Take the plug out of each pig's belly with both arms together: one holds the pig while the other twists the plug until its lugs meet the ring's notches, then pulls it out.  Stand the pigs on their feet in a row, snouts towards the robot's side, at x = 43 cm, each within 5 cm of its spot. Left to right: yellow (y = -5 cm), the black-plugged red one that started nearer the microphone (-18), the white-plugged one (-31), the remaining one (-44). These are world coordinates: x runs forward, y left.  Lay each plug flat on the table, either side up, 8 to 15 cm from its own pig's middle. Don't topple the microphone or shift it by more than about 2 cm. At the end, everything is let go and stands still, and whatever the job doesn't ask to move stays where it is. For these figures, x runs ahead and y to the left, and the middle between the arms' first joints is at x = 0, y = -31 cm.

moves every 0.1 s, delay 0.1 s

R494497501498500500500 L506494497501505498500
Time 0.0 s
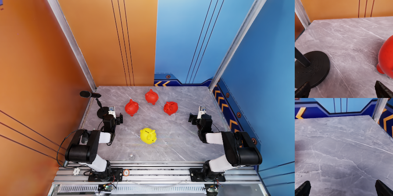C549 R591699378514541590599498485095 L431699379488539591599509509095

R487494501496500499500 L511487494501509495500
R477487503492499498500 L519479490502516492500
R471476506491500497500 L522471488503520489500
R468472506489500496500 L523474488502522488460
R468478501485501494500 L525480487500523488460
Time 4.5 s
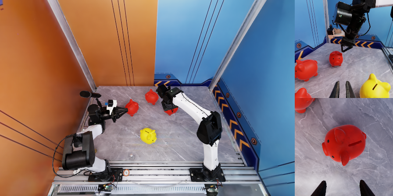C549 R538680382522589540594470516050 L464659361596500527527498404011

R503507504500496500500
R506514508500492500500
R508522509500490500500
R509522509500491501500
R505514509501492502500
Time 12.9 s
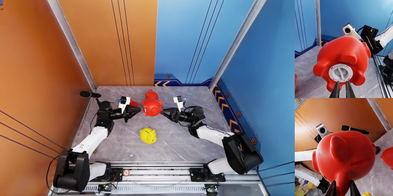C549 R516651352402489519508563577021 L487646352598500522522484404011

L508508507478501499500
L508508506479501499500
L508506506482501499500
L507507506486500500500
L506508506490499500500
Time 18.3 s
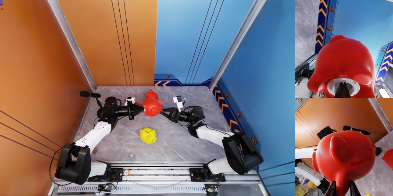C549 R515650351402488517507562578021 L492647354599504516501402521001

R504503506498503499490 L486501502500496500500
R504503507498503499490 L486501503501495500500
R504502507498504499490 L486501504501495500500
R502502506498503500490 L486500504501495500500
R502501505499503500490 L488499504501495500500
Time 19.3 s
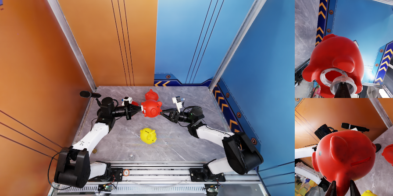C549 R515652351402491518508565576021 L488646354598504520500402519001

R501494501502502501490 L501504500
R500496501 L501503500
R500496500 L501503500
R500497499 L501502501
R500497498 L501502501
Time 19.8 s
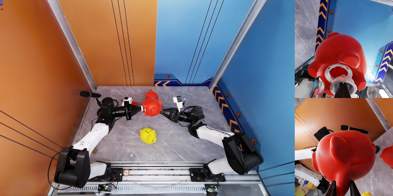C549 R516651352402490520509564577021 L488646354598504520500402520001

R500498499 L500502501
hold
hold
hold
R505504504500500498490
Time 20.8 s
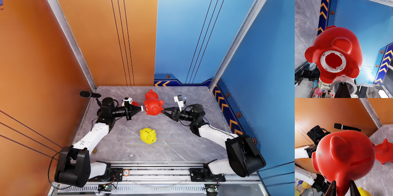C549 R518654357403502525520562575021 L488647355598504520500402521001

R499531517496507474490 L486505506505496507500
R500534515496507472490 L498510511508494513500
R499534512498505472490 L512512512511494519500
R499532511500503472490 L517515514512494523500
R500533511501502471490 L515524511511496526500
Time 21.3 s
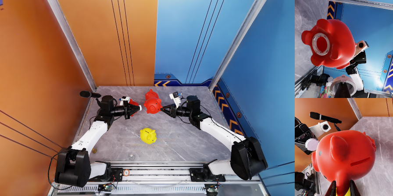C549 R518660364411530535546551573021 L487650359595516527513402513001

R501534511502501471490 L511531509509496528500
R501532510503500472490 L507532504508498529500
R501529510504498472490 L505529500509501529500
R501526509505497473490 L502526496509503529500
R501524509506495473490 L500525494509505528500
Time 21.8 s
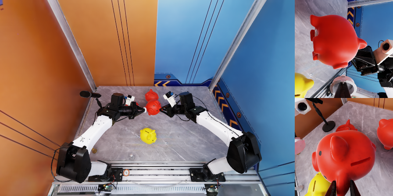C549 R518668368426555539560528575021 L492661360585544530545411503001

R502523508506494474490 L498524490508507528500
R501523509506493474490 L497522489508509528500
R501523509505492474490 L495520487507510527500
R501522509505491474490 L493518486507511526500
R501521508505489475490 L490517484506512526500
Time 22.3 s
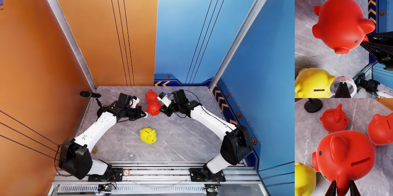C549 R518673372441570540559504580021 L493668356572565526569428490001

R502521507504489475490 L489515484506514526500
R501521507504487475490 L488513483505515525500
R501522507503487476490 L487511482505516525500
R501522507503486476490 L485510481504516524500
R501523507502485476490 L484509481503517524500
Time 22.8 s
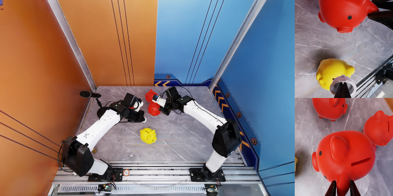C549 R519678377460582540544478587021 L490673349552583518584455469001

R500527508501484477490 L483507481503517524500
R499533509501484478490 L482506481503518523500
R498538507499488483490 L482504481502517522500
R497538506498492488490 L482502484501515519500
R495533505498494493490 L484500486500513516500
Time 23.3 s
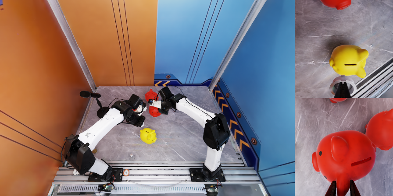C549 R519687381475589538523467592021 L486676343533594512583478449001

R494523504499496497490 L487500490500509512500
R494516502499498499490 L488499489500510512500
R495514499 L488498489500511512500
R496515497496499499490 L489497489500511512500
R497515496496499499490 L490497491500509510500
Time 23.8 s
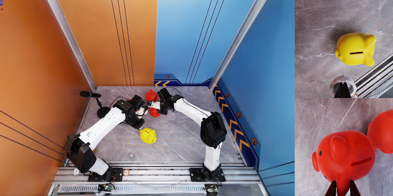C549 R518689383475588540520465591021 L482676339521597509577489438001

R497515496496499499490 L490497491499508510500
R497514496496499499490 L489497491499508510500
R498510496497499499490 L489496491499509510500
R498505497 L489496490499509510500
R499502497 L492496492499506508500
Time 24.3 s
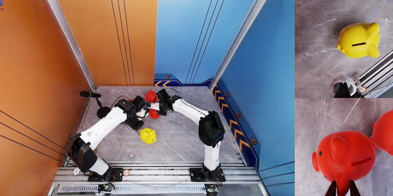C549 R517693382477590537519467592021 L480675337513599508571497429001

R499500498 L494497494499503506500
L495498496499501504500
L496498497
L497497497
L497497497
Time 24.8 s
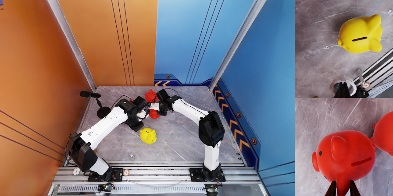C549 R517693382476590537519467593021 L479675336509599507568499427001

L498498498
L499499498
hold
hold
hold
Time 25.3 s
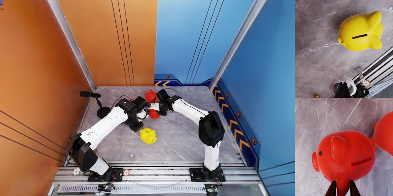C549 R517693382476590537519467593021 L478675336507600506568500427001

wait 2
R501500499499500500529
R501500499499500500529
R501500500499500500524
hold
R499498503
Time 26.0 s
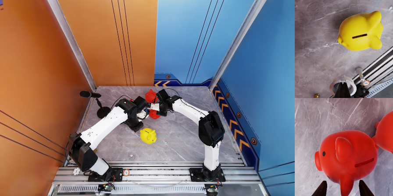C549 R517693381476591535518469593048 L478674336507600507568500427001

R499499503
R502491499
R504484496
R507471492
R510460489502500501500
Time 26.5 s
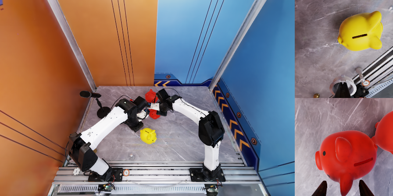C549 R517692381477591534518469593048 L478674336507600507568500427001

R517456483504501504500
R523455478506502506500
R531463473507503508500
R537475472507504510500
R530485481506503509500
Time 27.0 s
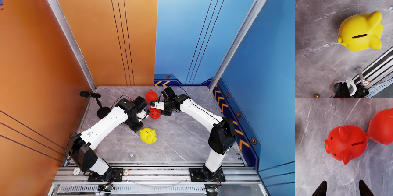C549 R526680372473588538522467592048 L478674336507600507568500427001

R527485484507503510500 L505501505
R525483485509503512500 L510503509
R529483479509504513500 L513504511
R531480478510504514500 L519506516499500501500
R530478480510504515500 L524507522500499501500
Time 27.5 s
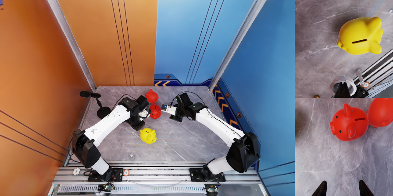C549 R540677363466583545531465588048 L482676339507600505568499427001

R528482481509504514500 L526507525
R523485483507503513500 L527510525500498502500
R519487483506503512500 L529510526500498502500
R516489485505502511500 L530510527500498503500
R510492489504501508500 L529516524500498502500
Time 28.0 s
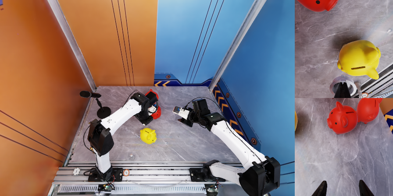C549 R551672356458574553543465583048 L495679350505600506569500428001

R503494494504500505500 L527520520499498502500
R499497497503499503500 L525523517499498502500
R499499498502499502500 L526527514
R499498499503499502500 L525532510501500500500
R500498499503500502500 L524534508
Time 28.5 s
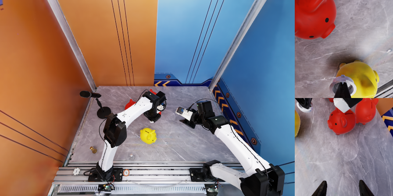C549 R552671354455572553544466583048 L506689357503600504570501428001

R500498499 L523538506502501498500
R501497500 L522543505502501497500
R501498501 L516539503
R501500501 L514537503
L513533504501500497500
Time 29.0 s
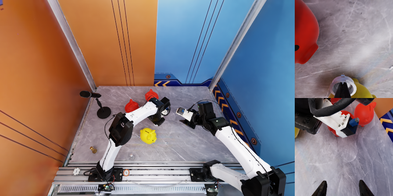C549 R552671354454570555545464582048 L513702358505600506568501427001

L510531502
L507526501
L505523500
L503521499
L501521498
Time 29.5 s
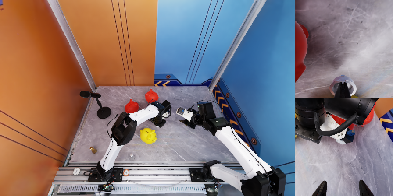C549 R552671354454570555545464582048 L516709359507599508569501427001

L500521497
L500520497
L500519496
L499519496
L499518496
